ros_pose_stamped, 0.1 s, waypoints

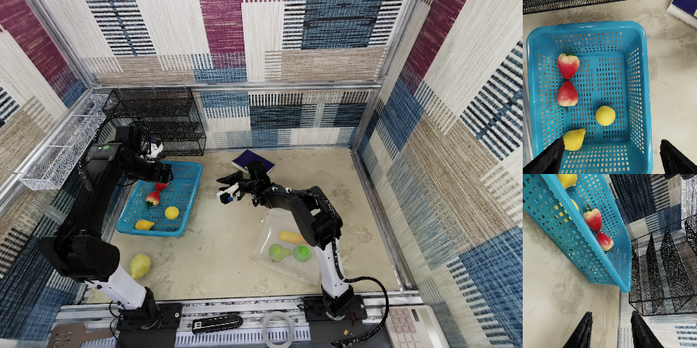R 426 81 144, 28 92 -26, 46 10 88, 35. L 397 283 252, 40 -7 -91, -18 -98 0, 87. Camera -110 -75 883, 62 -1 -79, -4 -100 -2
right_pose: {position: {x: 0.4265, y: 0.0805, z: 0.1444}, orientation: {x: -0.279, y: -0.742, z: -0.609, w: 0.039}}
right_gripper: {position: 0.0354}
left_pose: {position: {x: 0.3967, y: 0.2834, z: 0.2516}, orientation: {x: 0.974, y: -0.087, z: 0.209, w: 0.019}}
left_gripper: {position: 0.0870}

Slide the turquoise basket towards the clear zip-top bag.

right_pose: {position: {x: 0.4256, y: 0.1137, z: 0.1442}, orientation: {x: -0.235, y: -0.743, z: -0.627, w: -0.021}}
right_gripper: {position: 0.0401}
left_pose: {position: {x: 0.3967, y: 0.2834, z: 0.2516}, orientation: {x: 0.975, y: -0.086, z: 0.205, w: 0.020}}
left_gripper: {position: 0.0877}
